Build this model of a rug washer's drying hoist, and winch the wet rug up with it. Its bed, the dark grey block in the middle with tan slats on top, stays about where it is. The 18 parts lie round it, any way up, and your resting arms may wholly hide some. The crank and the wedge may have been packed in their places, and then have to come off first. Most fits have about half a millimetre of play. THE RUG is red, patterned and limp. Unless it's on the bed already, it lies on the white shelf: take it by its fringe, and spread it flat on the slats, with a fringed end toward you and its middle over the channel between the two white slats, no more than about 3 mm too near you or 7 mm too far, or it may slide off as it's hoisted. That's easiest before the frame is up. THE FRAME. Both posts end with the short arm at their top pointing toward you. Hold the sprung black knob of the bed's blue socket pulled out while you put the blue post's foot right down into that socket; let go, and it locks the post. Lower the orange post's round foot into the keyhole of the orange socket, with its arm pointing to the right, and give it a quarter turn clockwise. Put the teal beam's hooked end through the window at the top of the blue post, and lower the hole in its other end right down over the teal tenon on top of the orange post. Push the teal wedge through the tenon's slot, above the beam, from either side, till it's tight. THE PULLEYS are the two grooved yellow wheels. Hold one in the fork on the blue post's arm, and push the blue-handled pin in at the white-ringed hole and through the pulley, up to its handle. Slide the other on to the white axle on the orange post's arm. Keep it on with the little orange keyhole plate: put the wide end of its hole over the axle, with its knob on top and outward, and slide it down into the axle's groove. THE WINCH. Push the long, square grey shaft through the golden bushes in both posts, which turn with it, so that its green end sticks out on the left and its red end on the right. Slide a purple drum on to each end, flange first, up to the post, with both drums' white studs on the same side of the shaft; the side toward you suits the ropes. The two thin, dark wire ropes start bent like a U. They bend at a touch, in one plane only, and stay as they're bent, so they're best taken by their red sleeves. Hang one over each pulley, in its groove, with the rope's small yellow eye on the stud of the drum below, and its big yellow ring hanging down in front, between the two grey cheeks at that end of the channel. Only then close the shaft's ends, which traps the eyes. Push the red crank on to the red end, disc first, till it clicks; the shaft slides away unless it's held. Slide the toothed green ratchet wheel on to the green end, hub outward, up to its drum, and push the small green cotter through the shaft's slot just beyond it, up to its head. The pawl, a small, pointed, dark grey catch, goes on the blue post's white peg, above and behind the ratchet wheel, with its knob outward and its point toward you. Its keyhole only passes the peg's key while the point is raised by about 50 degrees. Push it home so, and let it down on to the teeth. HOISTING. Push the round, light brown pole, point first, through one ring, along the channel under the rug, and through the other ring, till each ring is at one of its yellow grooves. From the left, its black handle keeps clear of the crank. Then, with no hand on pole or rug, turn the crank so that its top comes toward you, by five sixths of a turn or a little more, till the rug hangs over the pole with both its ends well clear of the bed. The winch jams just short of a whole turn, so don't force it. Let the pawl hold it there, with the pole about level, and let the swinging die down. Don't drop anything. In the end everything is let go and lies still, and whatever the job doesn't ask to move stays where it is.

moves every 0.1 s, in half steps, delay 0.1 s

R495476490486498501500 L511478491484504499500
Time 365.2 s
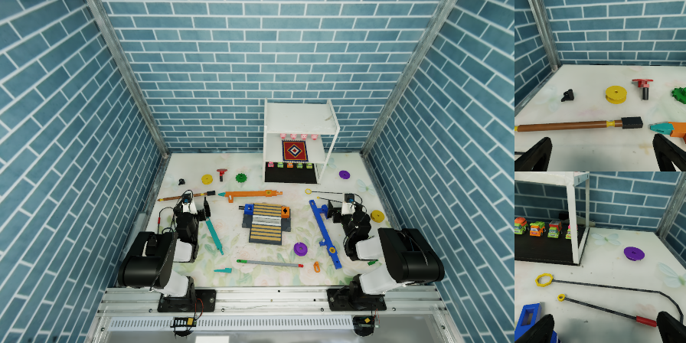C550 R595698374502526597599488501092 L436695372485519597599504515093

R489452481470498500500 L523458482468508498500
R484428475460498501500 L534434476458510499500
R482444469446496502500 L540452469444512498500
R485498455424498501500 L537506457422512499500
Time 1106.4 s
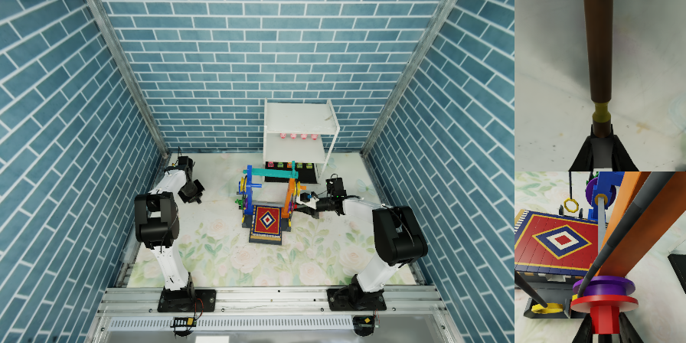C550 R543700367416551519508478597024 L436709379506598518581485557018

L487500511525560512490
L489500513525560514490
L489500515525560516490
L489500517525560516490
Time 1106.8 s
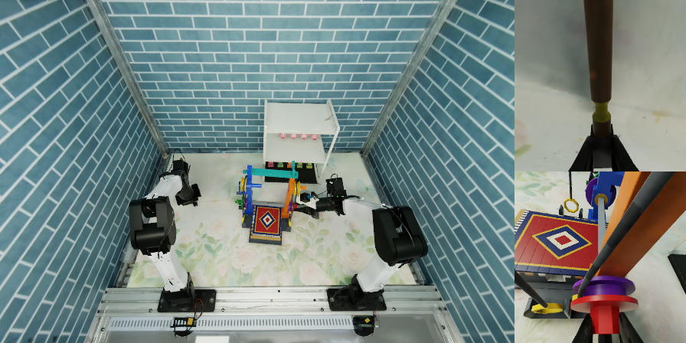C550 R543700367416551519508478597024 L433710375505597522593487534018

L489498517525560516490
L487498517527560516490
L489498515527560518490
L489496515527560518490
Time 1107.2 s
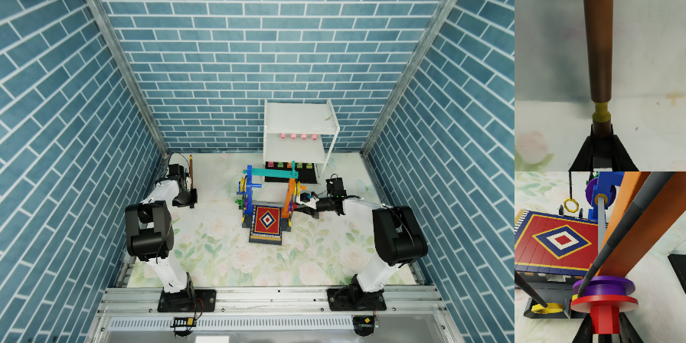C550 R543700367416551519508478597024 L430710372504596527599493508018

L489496519527560520490
L489494521527558520490
L489496519526558522490
L491496519524558524490
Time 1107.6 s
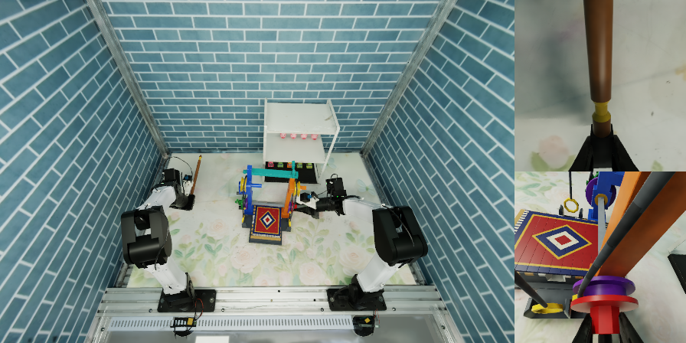C550 R543700367416551519508478597024 L426711369503595532599503483018

L491496517524556526490
L489494517522556529490
L487494517522554531490
L485494517522552531490
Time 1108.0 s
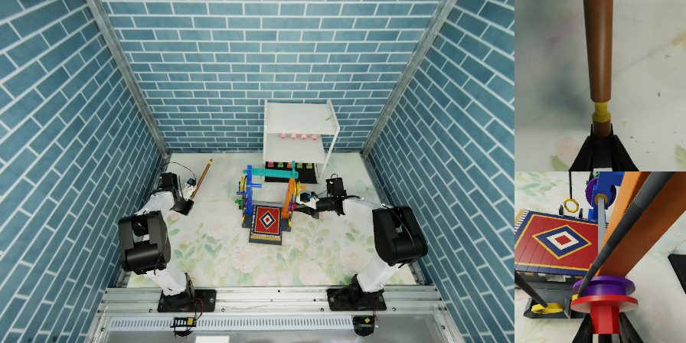C550 R543700367416551519508478597024 L423711367501593536590515460018

L485496515522552533490
L483496515522552533490
L483496515522552533490
L483494517522552533490
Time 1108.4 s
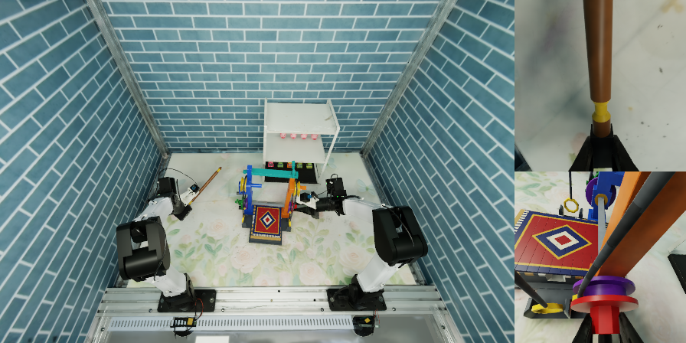C550 R543700367416551519508478597024 L420712364497591540576529441018

L485494517522552533490
L485492517522552533490
L487492517522552533490
L489492517522552531490
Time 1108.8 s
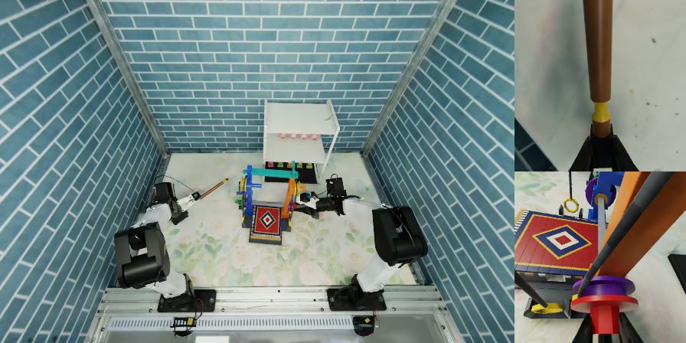C550 R543700367416551519508478597024 L416712362493589545556541428018

L491492517522552531490
L493494515522554529490
L499492516522554527490
L501492516522556527490
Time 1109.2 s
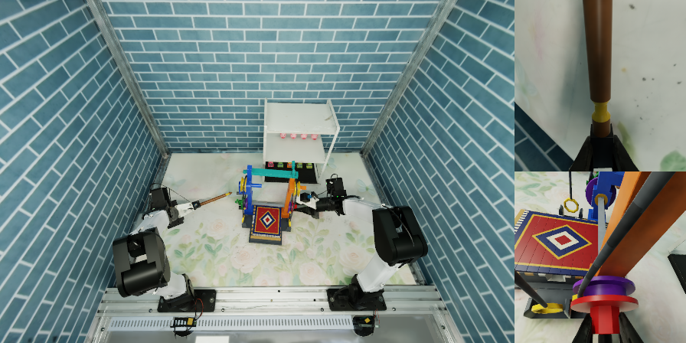C550 R543700367416551519508478597024 L412712360490586550532551420018

L505492516524556524490
L507494514524556524490
L517494517523548514490
L527494520520540507490
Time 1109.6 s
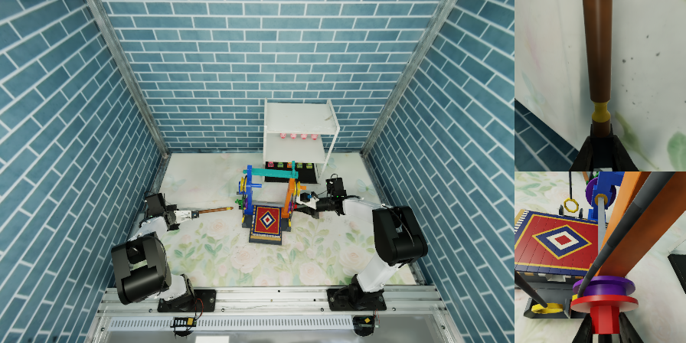C550 R543700367416551519508478597024 L410712359492582556508556418018

L532494522520532501490
L533496520520526497490
L533498516518524495490
L533496516518522493490
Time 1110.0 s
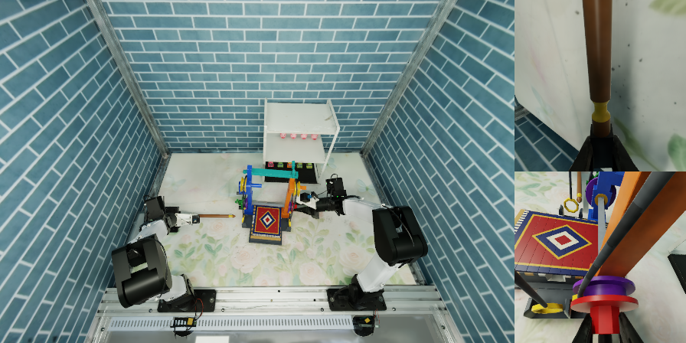C550 R543700367416551519508478597024 L412713359496580560497560420018

L527494518518518493490
L521494519516514495490
L517494519514512495490
L515494517512510495490
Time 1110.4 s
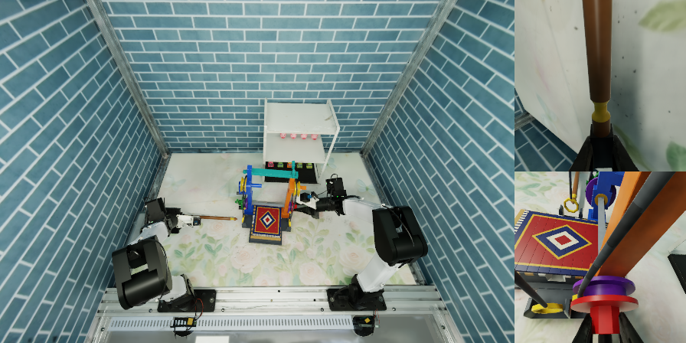C550 R543700367416551519508478597024 L414713359500579562493561421018

L515494517512510495490
L515496517512510495490
L513496515510508495490
L509498511506506496490
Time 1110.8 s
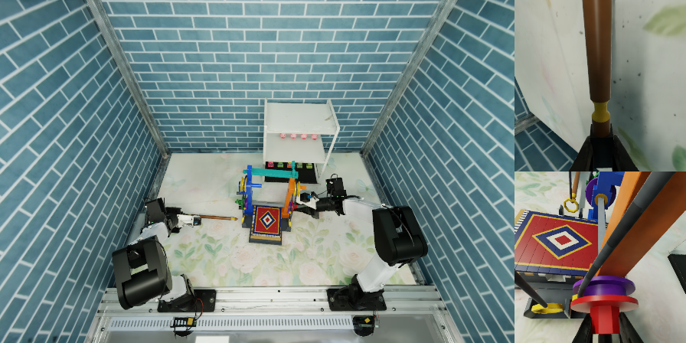C550 R543700367416551519508478597024 L415712360502577564492564424018

L505502508
L502506502
L500506500
L498504498
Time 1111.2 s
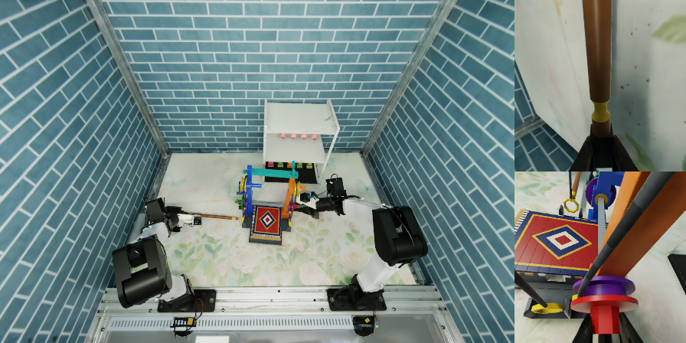C550 R543700367416551519508478597024 L416712362505575566491566425018

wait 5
L506500500
L512498501
L514498501
L516498499
L518498497
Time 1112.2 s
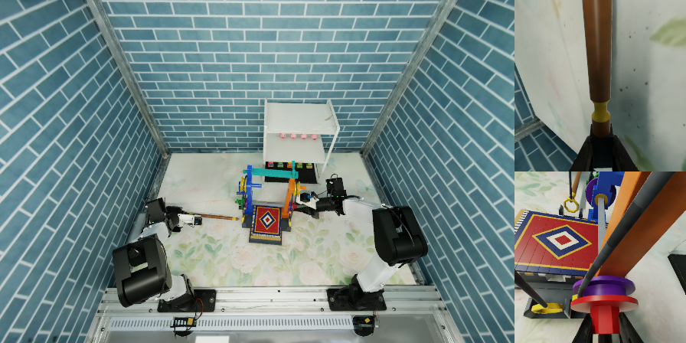C550 R543700367416551519508478597024 L417712362506575566491566425018

L514498495
L514498495500494502490
L514496495502492502490
L514494497502494502490
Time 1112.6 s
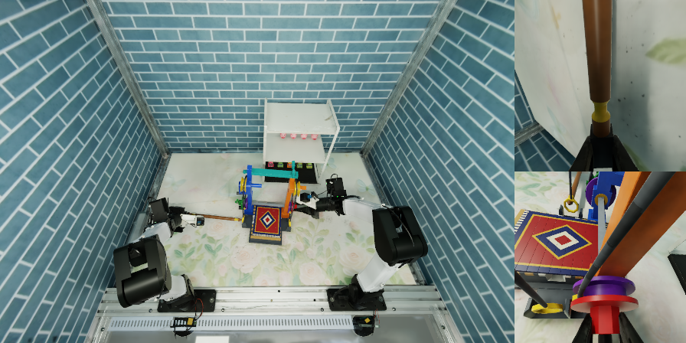C550 R543700367416551519508478597024 L420713362507576565490565425018

L512492499502494502490
L510490501504492502490
L510490499504492502490
L512490499504494502490
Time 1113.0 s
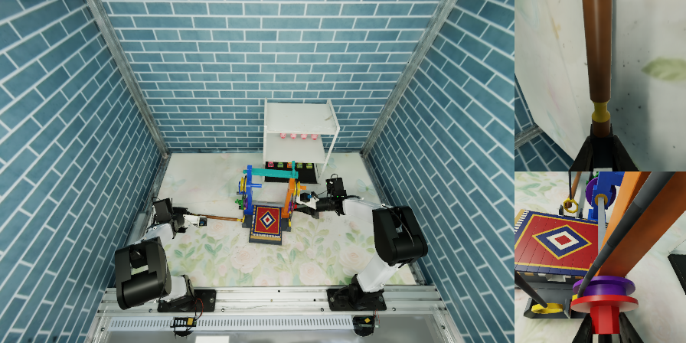C550 R543700367416551519508478597024 L423713361507576564490565424018

L512490499502494502490
L510490501502494502490
L510492499502494502490
L512494497502492502490
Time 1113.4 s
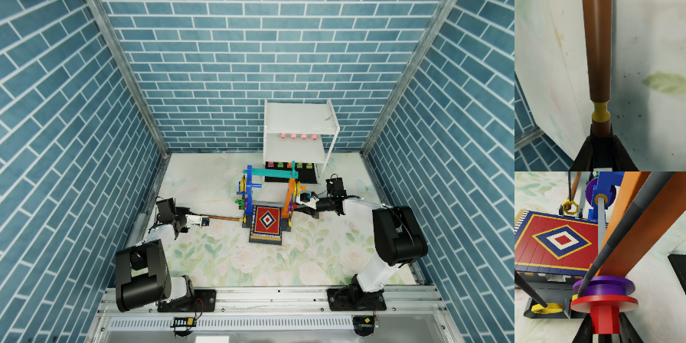C550 R543700367416551519508478597024 L425713361507576565490565425018

L512494497502492502490
L512494497504494502490
L512492499504494504490
L510492499504494504490
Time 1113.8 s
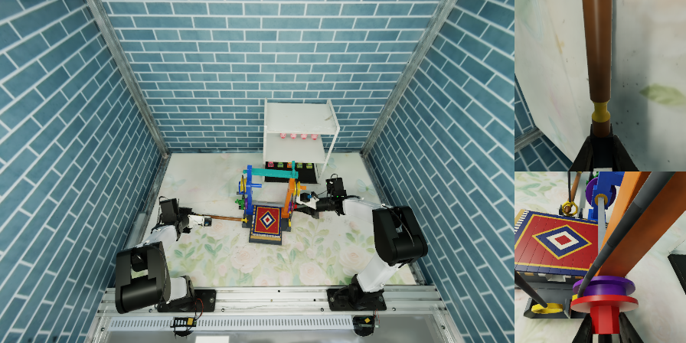C550 R543700367416551519508478597024 L427713361507576564491565424018

L506492500502496504490
L500494500502494504490
L498494498502494502490
L498492500502494502490
